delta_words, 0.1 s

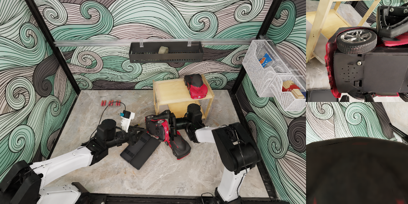R -5 656 420, -99 2 -12, 8 83 -55, 84. L -71 666 406, 82 31 48, 57 -52 -64, 18. Camera 859, -3 75 66, 100 4 0

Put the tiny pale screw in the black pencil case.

R close 16 L right 2 up 18 away 6 tipaway 3 ccw 2 tipright 2 close 1
